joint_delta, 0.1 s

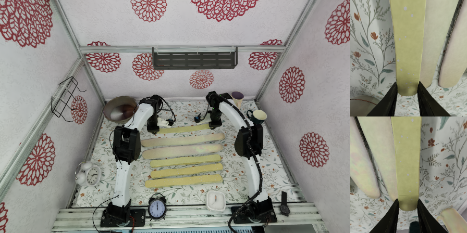R joints 15 139 132 -81 1 -76, 466 -172 83, 8 0 -100, 100 3 8, 35. L joints -15 134 120 -74 -1 70, 447 180 70, 6 1 -100, -100 -6 -6, 35. Camera -119 70 892, 63 -2 -77, -3 -100 0

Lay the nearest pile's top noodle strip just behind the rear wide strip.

R489592561511490479490 L510576548518504520490
